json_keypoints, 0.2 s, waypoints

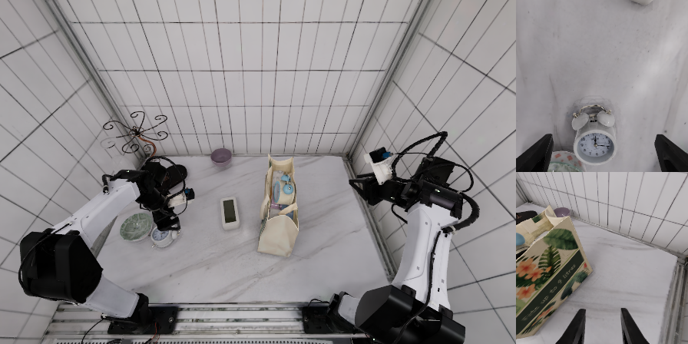R 328 -367 313, 74 44 -51, 49 -87 -2, 32. L 299 252 126, 4 -18 -98, -88 -47 5, 91. Camera -54 -59 800, 65 0 -76, 0 -100 0
{"right": {"points": [239.0, -419.1, 373.6, 315.3, -344.3, 313.2, 341.0, -389.5, 312.1]}, "left": {"points": [293.9, 273.2, 243.5, 250.0, 225.3, 128.3, 348.0, 278.1, 122.9]}}

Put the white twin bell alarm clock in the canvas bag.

{"right": {"points": [238.8, -419.0, 373.7, 315.0, -343.9, 313.3, 341.0, -389.7, 312.2]}, "left": {"points": [289.6, 289.9, 223.7, 241.0, 249.9, 107.0, 337.4, 307.8, 101.3]}}
